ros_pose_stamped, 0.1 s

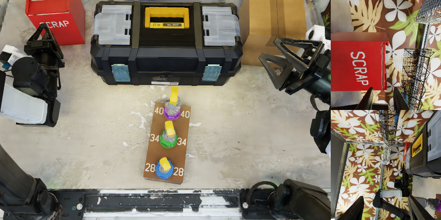R 291 -218 294, 56 82 10, 11 5 -99, 60. L 450 319 152, 99 13 2, -3 1 100, 29. Camera 4 9 721, 35 -2 -94, -1 -100 2
right_pose: {position: {x: 0.2910, y: -0.2184, z: 0.2940}, orientation: {x: -0.647, y: 0.179, z: -0.242, w: 0.700}}
right_gripper: {position: 0.0598}
left_pose: {position: {x: 0.4496, y: 0.3191, z: 0.1517}, orientation: {x: 0.457, y: 0.528, z: 0.534, w: 0.476}}
left_gripper: {position: 0.0289}

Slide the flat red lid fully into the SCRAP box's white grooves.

finished: true
